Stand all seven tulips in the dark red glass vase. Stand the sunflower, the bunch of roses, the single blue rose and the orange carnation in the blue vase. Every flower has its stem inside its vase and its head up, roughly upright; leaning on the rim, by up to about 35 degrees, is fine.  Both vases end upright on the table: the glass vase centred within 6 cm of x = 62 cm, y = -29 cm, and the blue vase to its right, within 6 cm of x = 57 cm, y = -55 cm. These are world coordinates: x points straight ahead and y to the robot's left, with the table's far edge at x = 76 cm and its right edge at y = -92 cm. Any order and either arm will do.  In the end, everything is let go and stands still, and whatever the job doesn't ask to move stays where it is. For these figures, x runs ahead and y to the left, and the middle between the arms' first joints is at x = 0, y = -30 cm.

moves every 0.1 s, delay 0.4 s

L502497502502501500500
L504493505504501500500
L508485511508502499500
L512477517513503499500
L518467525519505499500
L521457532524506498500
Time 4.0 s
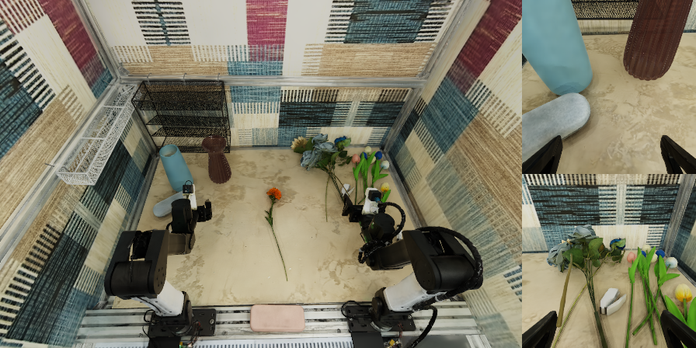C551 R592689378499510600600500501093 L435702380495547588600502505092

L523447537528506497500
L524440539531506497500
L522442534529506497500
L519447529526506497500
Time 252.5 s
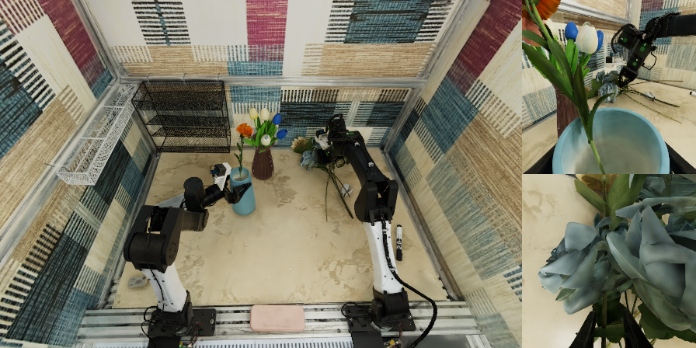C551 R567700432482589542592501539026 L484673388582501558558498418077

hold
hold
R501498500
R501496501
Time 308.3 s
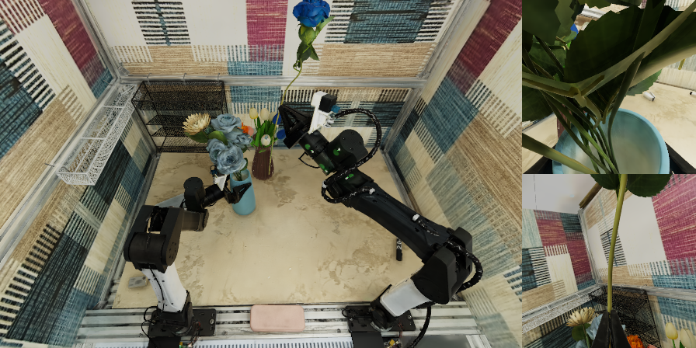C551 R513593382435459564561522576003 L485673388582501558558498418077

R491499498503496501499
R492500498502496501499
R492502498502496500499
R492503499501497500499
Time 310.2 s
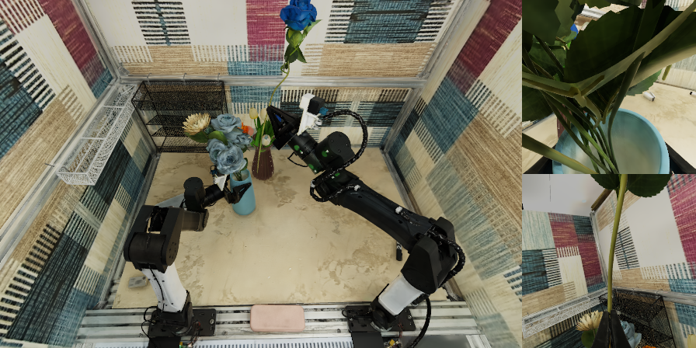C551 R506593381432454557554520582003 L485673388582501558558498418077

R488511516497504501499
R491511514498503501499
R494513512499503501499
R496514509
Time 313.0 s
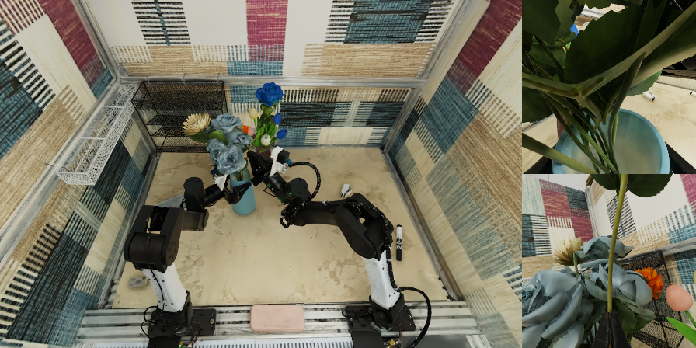C551 R491642388434450556554520582003 L485673388582501558558498418077

R501517501498502496499
R501517501498502496499
R501517501498502496499
R501517501498502496499
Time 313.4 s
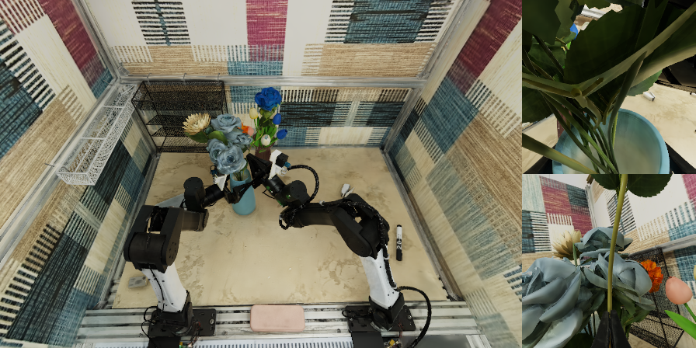C551 R490644388434449556555519582003 L485673388582501558558498418077

R501515501498502497499
R501509502498502498499
R501504501
hold
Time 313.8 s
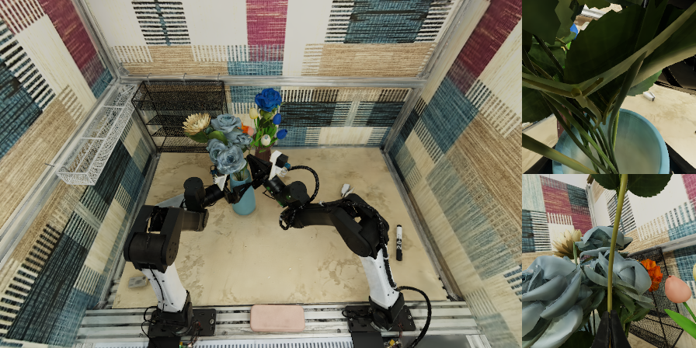C551 R490646388434450556555518581003 L485673388582501558558498418077

hold
hold
hold
R500499500500499500523
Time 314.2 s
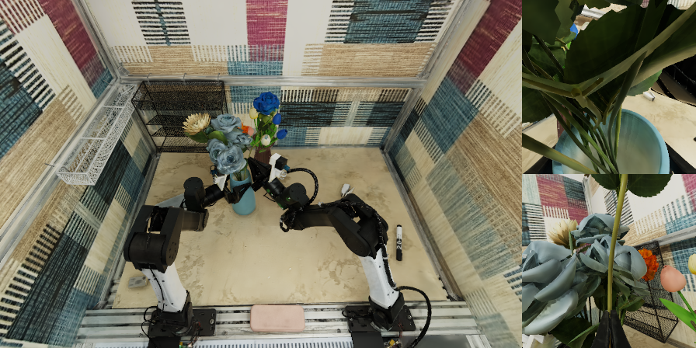C551 R491649388434452558557519580003 L485673388582501558558498418077

R500499500500499500523
R499499500500499500516
hold
hold
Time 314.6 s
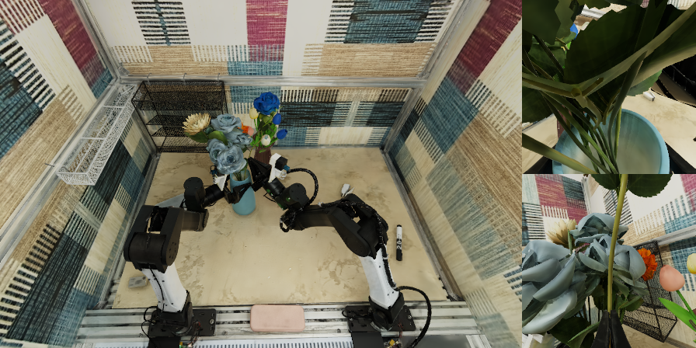C551 R491649388434452558557519580005 L485673388582501558558498418077

hold
R503498497
R507497494499499499500
R516495487498499497500
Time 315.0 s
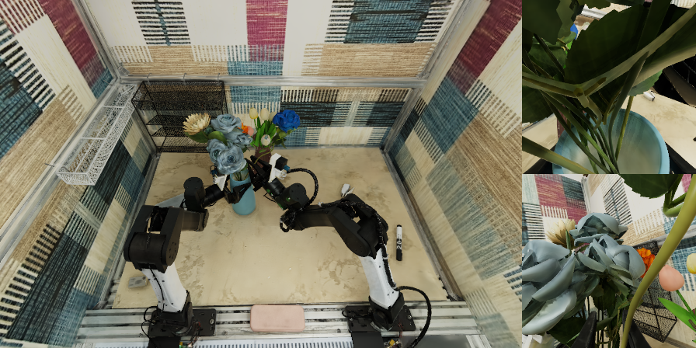C551 R491649388434452558557519580024 L485673388582501558558498418077

R524487481498499497500
R535475473498499497500
R543471470498499496500
R553479470496502492500
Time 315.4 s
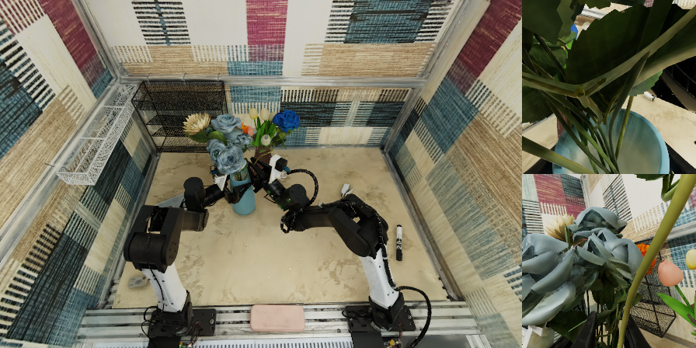C551 R491652387433455559557519580024 L485673388582501558558498418077

R558488472494505489500
R565502476490510484500
R569512480488514479500
R575523484485518475500 L500498500
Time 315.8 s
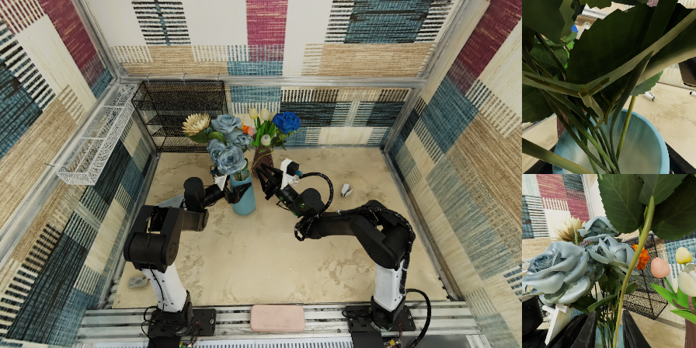C551 R502648378430462561558519579024 L485673388582501558558498418077

R579533487483522472500 L500495500
R583543490480525471500 L500489500
R585550490477526471500 L500483500
R588552490475527474500 L500474500
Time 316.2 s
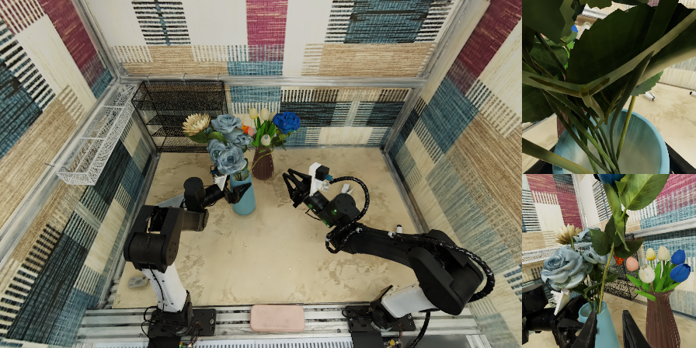C551 R524644369432475569568516572024 L485673388582501558558498418077

R589551488473528477500 L500465500
R587548486473528482500 L501457500
R585542485474528487500 L501449501506500499490
R574528485478524491500 L504442501509500499490
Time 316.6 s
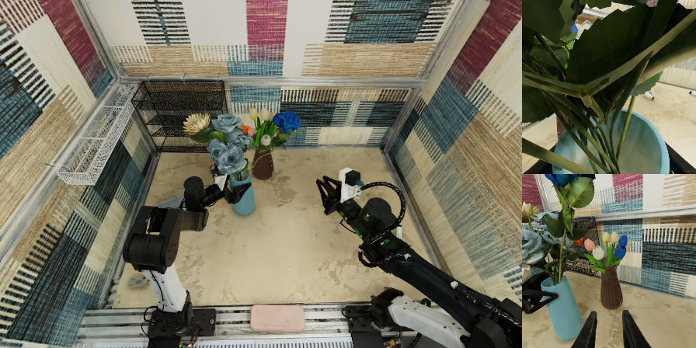C551 R550647364449497586586507551024 L485673388582503558558497419077

R563516486483521494500 L506434501512500499490
R543508488488514496500 L509430501516500498490
R530504490492510497500 L511428500518501498490
R515498493496504498500 L509432500519501498490
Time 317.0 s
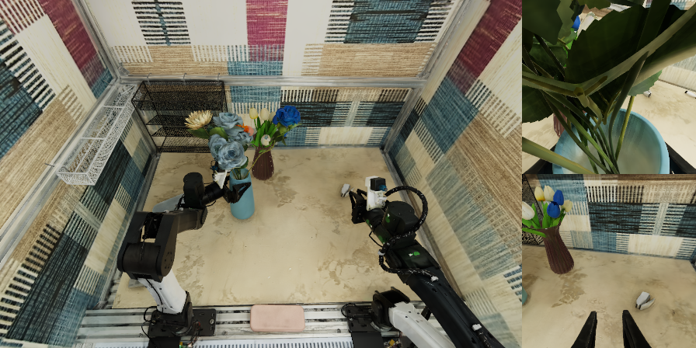C551 R578659361479525595598501521024 L484672388581510558558489420077

R506493496 L507436500519500497490
R501489498 L504439500519500497490
R500487500504500500500 L503441500519500497490
R501486500504500500500 L502440500520501497490
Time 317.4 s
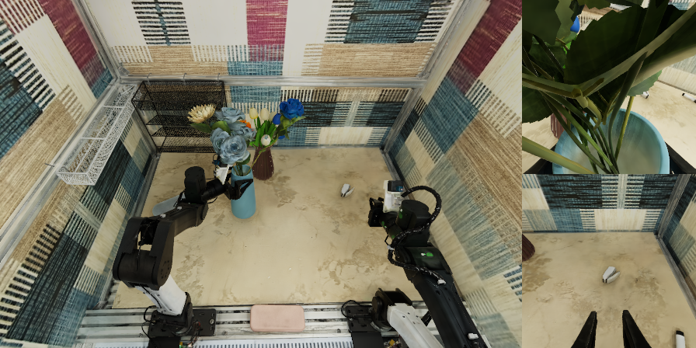C551 R593665358498540592600499503024 L487668388581513557559486420077

R501485501504500500500 L502438500521501497490
R501486501504500500500 L503438500521501497490
R501491501 L503438500522501497490
R500497500 L502442500521501497490
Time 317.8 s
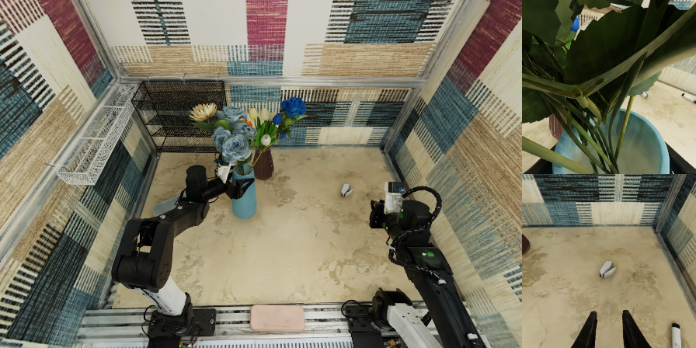C551 R594666358499542591600499502024 L487668388580515558560485421077

L501455499517501497490
L501473499512501498490
L501490500507501499490
L501498500503501499490
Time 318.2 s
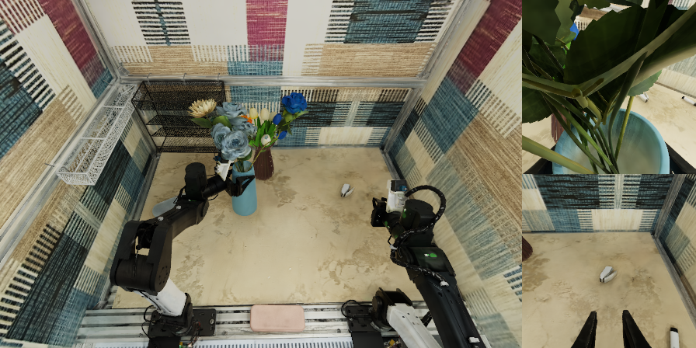C551 R594662358499539592600499502024 L488661388580511558559489420077

hold
L500503501
L499505502
L499507502
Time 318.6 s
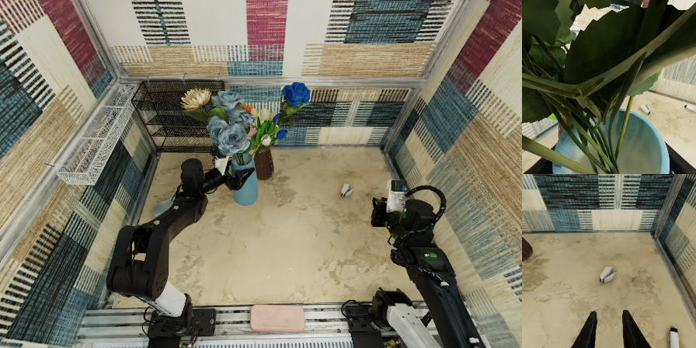C551 R594662358499539592600499502024 L488652388581503559559497419077

L499508502
L499509502
L499508502
L499506501
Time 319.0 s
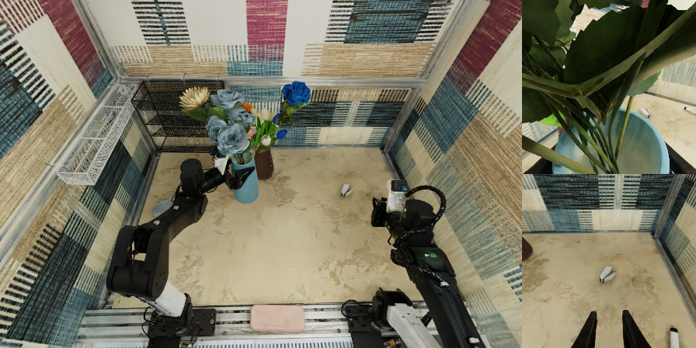C551 R594662358499539592600499502024 L488650388582500558558499418077

L500504500
L500503500
L500503500
L503502499
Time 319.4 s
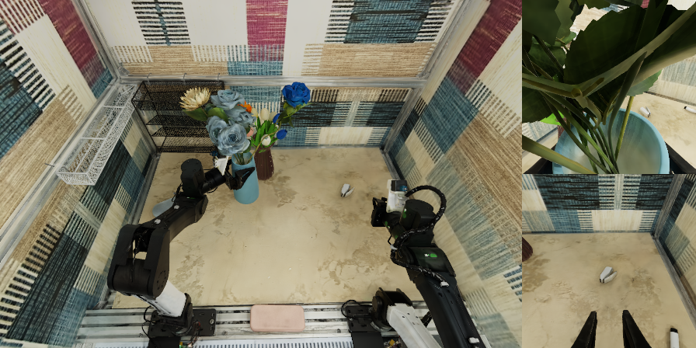C551 R594662358499539592600499502024 L488651388582501558558499418077

L508502498
L518500496499499501490
L527498494
L537495493499497501490
L543492493499496501490
L549488497499494501490
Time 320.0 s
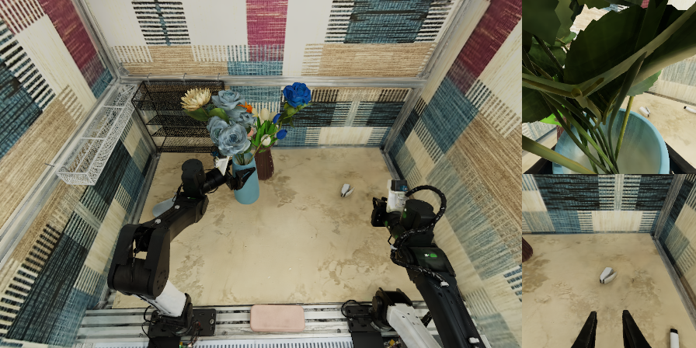C551 R594662358499538592600499502024 L489651388582501558558498418077

L553483502501492501490
L555479510503491501490
L555479517503489501490
L553484524503488501490
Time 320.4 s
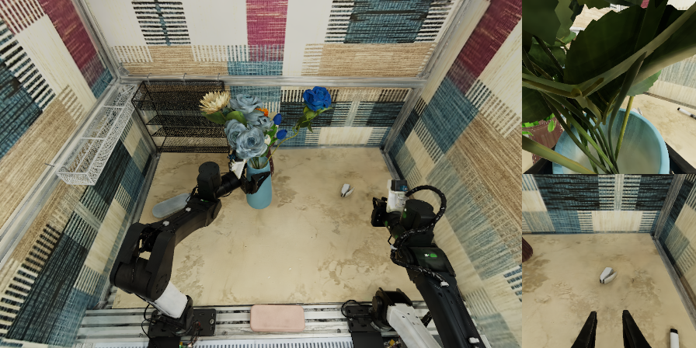C551 R594662358499538592600499502024 L503653384583504556556496417077

L550487528502488501490
L546488532503488500490
L542487534503489500490
L537485536504490500490
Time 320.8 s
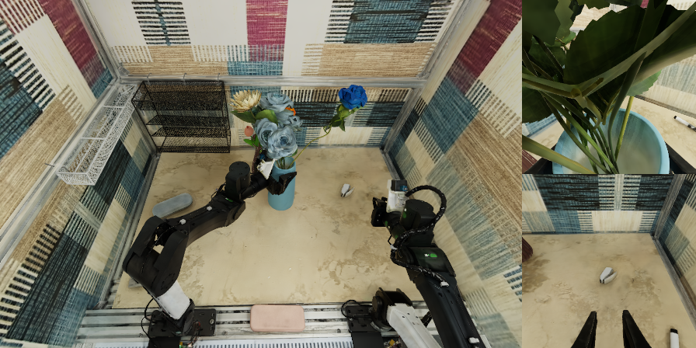C551 R594662358499538592600499502024 L524650383581505558558496419077

L534484537504491499490
L530483538505492499490
L528484538505493499490
L527486538504494499490
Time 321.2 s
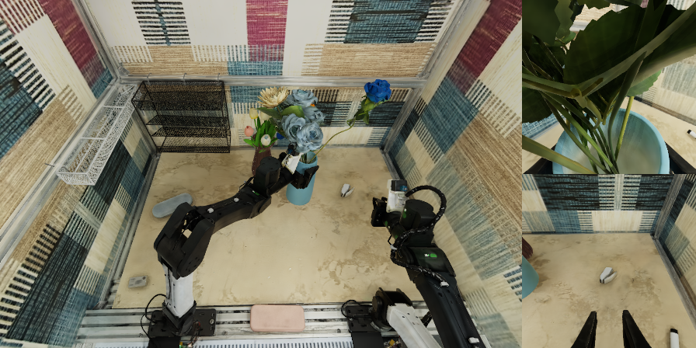C551 R594662358499538592600499502024 L542653392577508564564496423077

L527486537504495499490
L527487536504495499490
L527488534504496499490
L524490529503496500490
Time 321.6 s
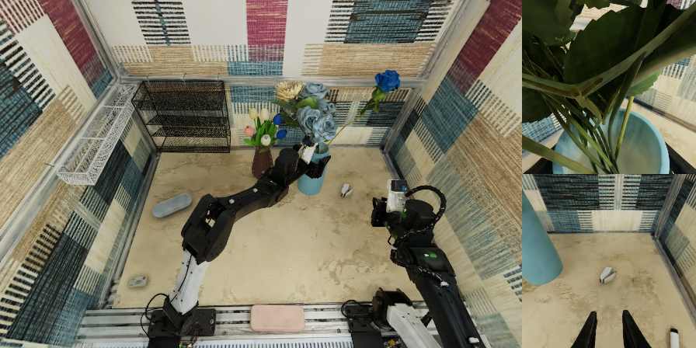C551 R594662358499539592600499502024 L553654404573507568569497427077

L521493525503497500490
L517498519502497501490
L514500515
L510505509
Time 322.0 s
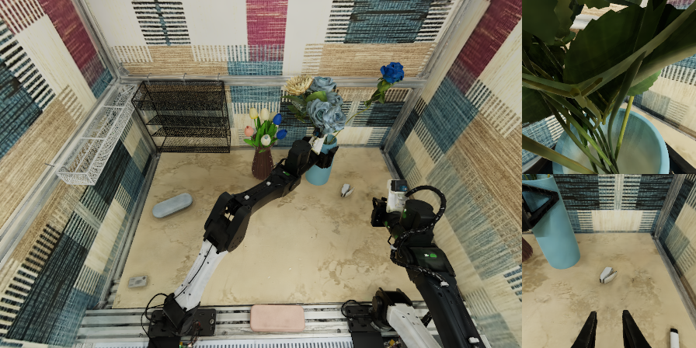C551 R594662358499539592600499502024 L562656417570505572572497430077

L506508504
L504511501
L504507500
L503499500504499499490
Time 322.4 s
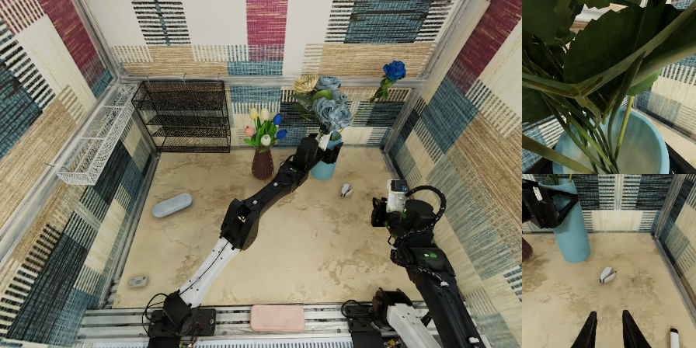C551 R594662358499539592600499502024 L568660425568504573573497432077

L503492500506499497490
L502487499506500497490
L502491499506500497490
L502495498505500498490
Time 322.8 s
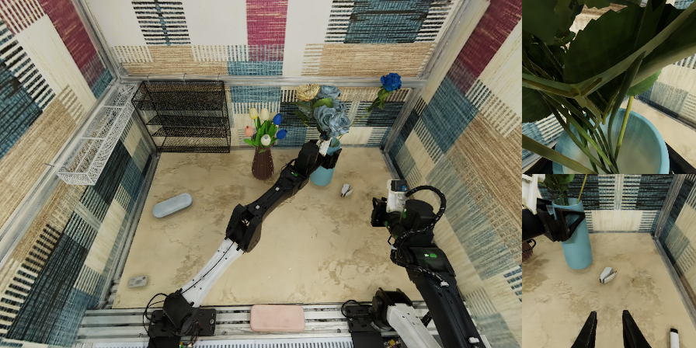C551 R594662358499539592600499502024 L569671427568510573574497432077

L502498498505500498490
L501500497
L501502497
L500503497498500503490
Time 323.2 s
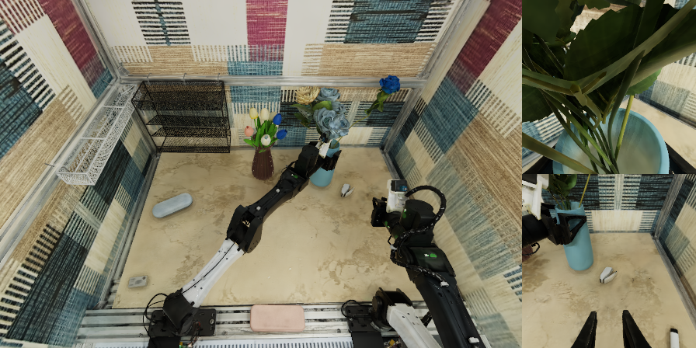C551 R594662358499539592600499502024 L570673427568506573574497432077

L500504498497500503490
L500504498497500504490
L500504498497500504490
L500504498497500504490
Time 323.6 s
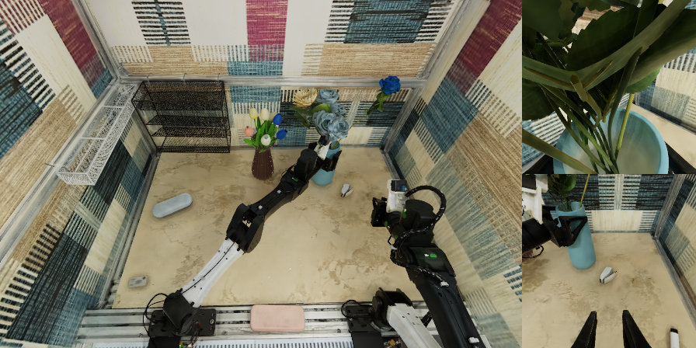C551 R594662358499539592600499502024 L570673427568500574574498432077

L500504498497500504490
L500504498496499504490
L500504499496500504490
L500504499496500504490
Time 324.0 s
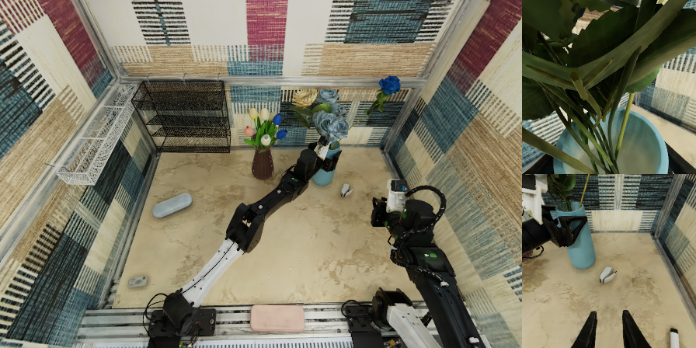C551 R594662358499539592600499502024 L570673427568499574574498432077

L500504499497500503490
L500504499497500503490
L500505500498500502490
L500504500
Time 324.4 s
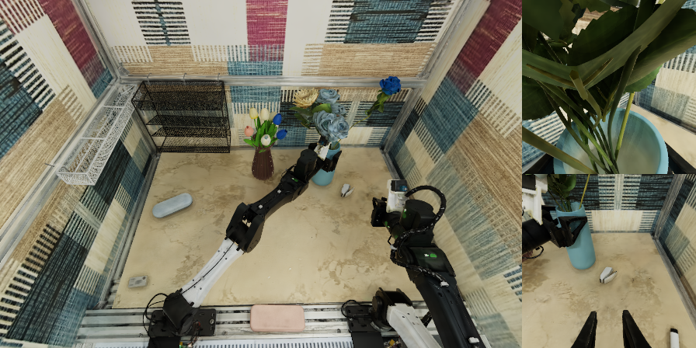C551 R594662358499539592600499502024 L570673427568500573573499432077

L500504500
L500504500
L500504500499500501517
L500504500499500501517
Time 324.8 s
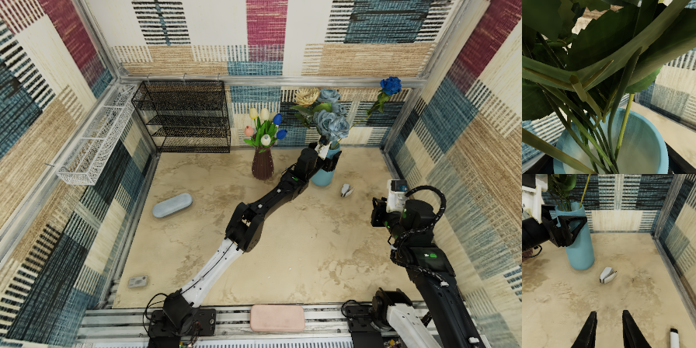C551 R594662358499539592600499502024 L570673427568502573573499432077

L501504500499500501515
L501508501
L501513501
L501512501
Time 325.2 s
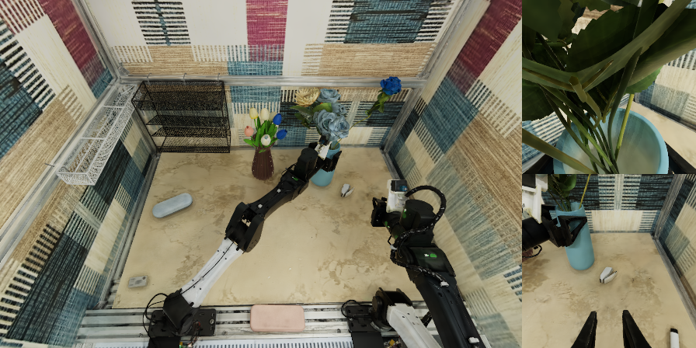C551 R594662358499539592600499502024 L570672426568502573573499432084

L499511499
L498511497
L494510493
L490497489
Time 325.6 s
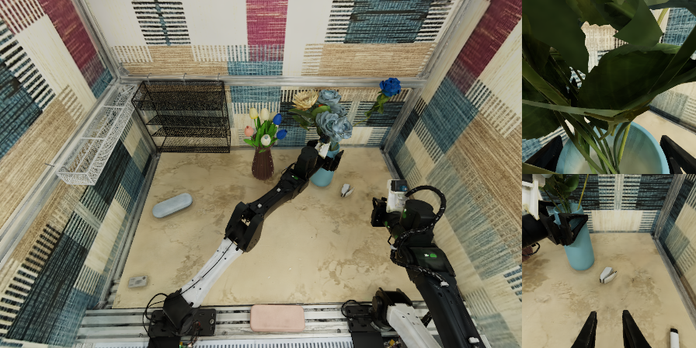C551 R594662358499539592600499502024 L570671426568502573573499432092

L485483483504500496500
L481472479507499494500
L477471474508499493500
L475473472507500493500
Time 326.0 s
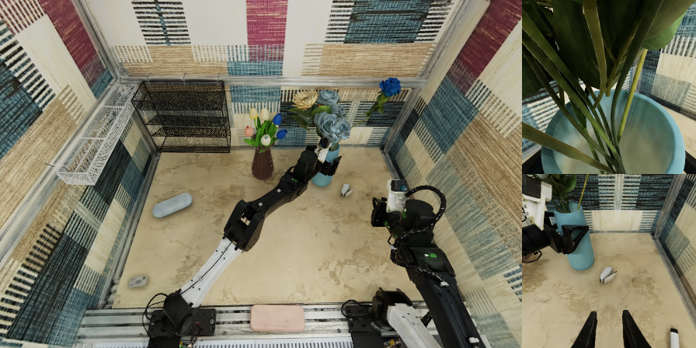C551 R594662358499539592600499502024 L569679425568510573574499432092

L472478468507500494500
L469481466506500495500
L468483464506500495500
L468482464506500495500
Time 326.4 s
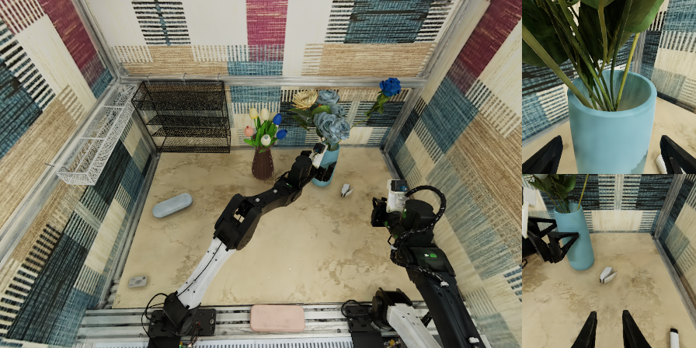C551 R594662358499539592600499502024 L562679418567511573574499433092

L472483469506500495500
L476484473506500495500
L483486481505500496500
L487490485504500497500
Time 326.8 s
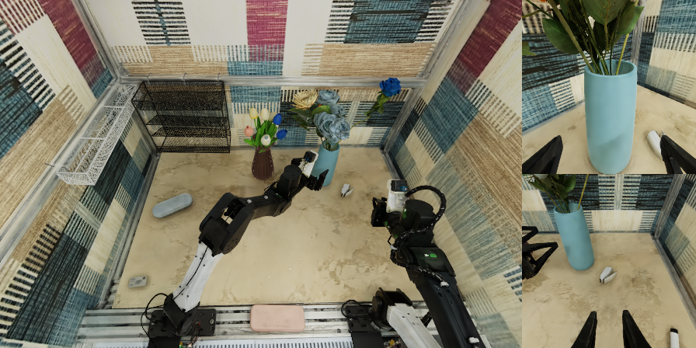C551 R594662358499539592600499502024 L552677406567510573574499433092

L493493491503500497500
L496495495503500498500
L498496497502500498500
L498498498
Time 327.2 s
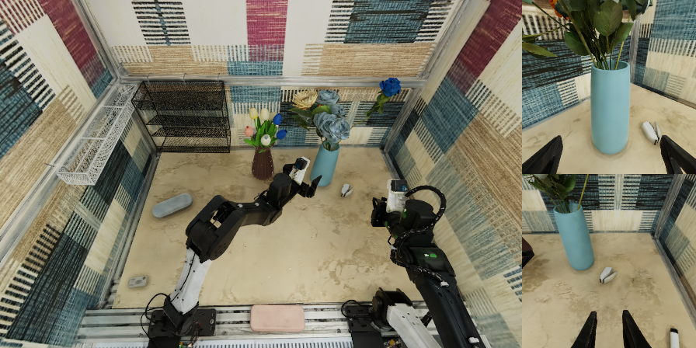C551 R594662358499539592600499502024 L545675398567507574574499433092

L498499498
L498499498
L498499498
L499498499
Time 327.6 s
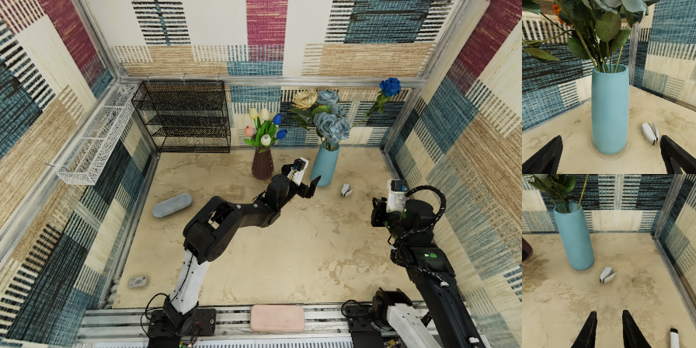C551 R594662358499539592600499502024 L544673397567505574574499433092

L499498499
L500498500
hold
hold
